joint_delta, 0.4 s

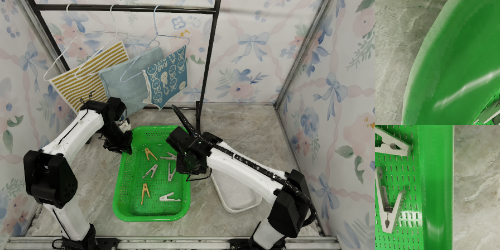R joints 50 92 83 -65 7 50, 239 -51 178, 27 13 -96, 0 -99 -13, 17. L joints -12 103 94 -80 14 -12, 322 194 161, -4 -23 -97, -1 -97 23, 17. Camera -127 -46 882, 63 0 -77, 0 -100 1

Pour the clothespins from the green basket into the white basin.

R486415586351594438483 L407438567501515379483
